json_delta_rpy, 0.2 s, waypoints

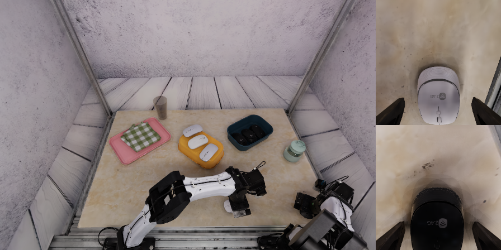R 144 -449 20, 29 -16 -94, -45 -89 1, 85. L 161 -141 41, 4 -21 -98, -99 -17 -1, 85. Camera -131 65 885, 66 1 -75, 0 -100 -1

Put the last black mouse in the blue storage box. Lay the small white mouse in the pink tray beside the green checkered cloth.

{"right": {"position": {"x": 3.3, "y": 0.9, "z": -2.1}, "rotation": {"roll": 0.3, "pitch": -0.6, "yaw": -0.4}, "grip": 0.53}, "left": {"position": {"x": -0.4, "y": 4.4, "z": -22.6}, "rotation": {"roll": 1.9, "pitch": 0.8, "yaw": 0.9}, "grip": 0.52}}
